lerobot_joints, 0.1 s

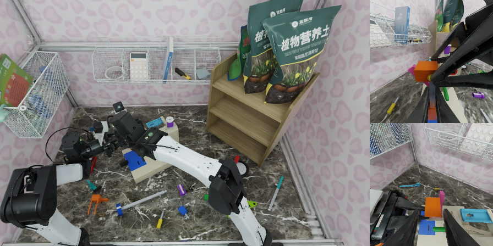R joints 57 124 122 -31 23 13, 384 170 253, 74 44 -52, 51 -86 1, 47. L joints 6 96 38 58 66 0, 386 188 204, 50 -87 1, -87 -50 1, 10. Camera -122 -55 879, 64 0 -77, -1 -100 -1
{"right_j1.pos": 57.2, "right_j2.pos": 123.8, "right_j3.pos": 121.7, "right_j4.pos": -31.2, "right_j5.pos": 22.8, "right_j6.pos": 13.4, "right_grip.pos": 50, "left_j1.pos": 5.8, "left_j2.pos": 96.2, "left_j3.pos": 38.4, "left_j4.pos": 58.2, "left_j5.pos": 65.7, "left_j6.pos": -0.4, "left_grip.pos": 10}

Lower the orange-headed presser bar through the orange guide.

{"right_j1.pos": 56.7, "right_j2.pos": 125.5, "right_j3.pos": 123.5, "right_j4.pos": -31.2, "right_j5.pos": 23.5, "right_j6.pos": 13.4, "right_grip.pos": 49, "left_j1.pos": 5.8, "left_j2.pos": 96.2, "left_j3.pos": 38.4, "left_j4.pos": 58.2, "left_j5.pos": 65.7, "left_j6.pos": -0.4, "left_grip.pos": 0}
